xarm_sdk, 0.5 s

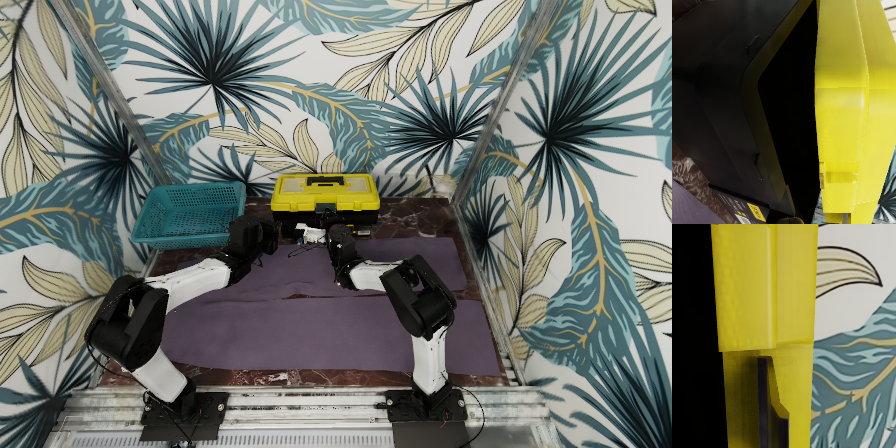R 494 -52 199, 98 21 -5, 4 1 100, 4. L 461 102 178, 87 -32 -38, 36 -13 92, 0. Camera -120 -61 891, 63 -2 -77, -1 -100 1
right.set_servo_cartesian([493.7, -52.1, 198.8, 92.6, 0.2, 102.0])
right.set_gripper_position(38)
left.set_servo_cartesian([460.7, 101.7, 178.4, 112.4, -0.2, 69.9])
left.set_gripper_position(0)

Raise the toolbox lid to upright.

right.set_servo_cartesian([509.5, -49.1, 246.9, 91.6, 0.6, 102.8])
right.set_gripper_position(0)
left.set_servo_cartesian([460.6, 101.8, 178.6, 112.3, -0.2, 69.9])
